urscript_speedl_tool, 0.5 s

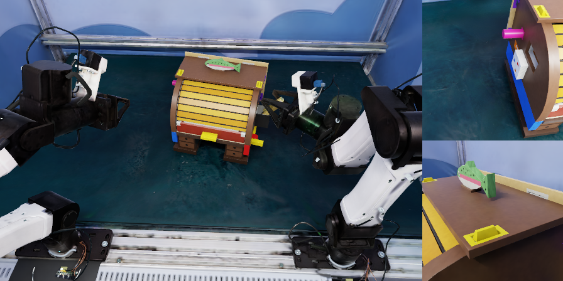R 153 512 611, -73 -5 68, 68 5 73, 41. L -216 463 542, 38 43 81, 92 -8 -39, 54. Camera 686, 0 74 68, 100 0 0

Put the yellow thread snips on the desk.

speedl(in_tool([0.075, 0.037, -0.075, -0.01, -0.20, 0.00]), a=5) # right
rq_move(144) # right
speedl(in_tool([0.000, 0.000, 0.000, 0.00, 0.00, 0.00]), a=5) # left
rq_move(111) # left
